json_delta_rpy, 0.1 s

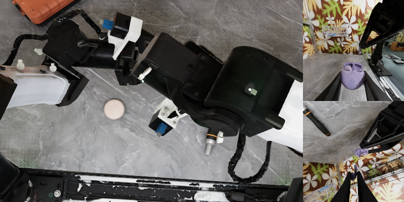R 225 -62 274, 63 -2 -78, 45 83 34, 14. L 255 -10 214, -6 -99 9, -99 7 10, 49. Camera -6 5 803, 29 2 -96, 6 -100 0

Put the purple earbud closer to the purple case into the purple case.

{"right": {"position": {"x": 0.3, "y": 1.4, "z": -1.9}, "grip": 0.08}, "left": {"grip": 0.40}}
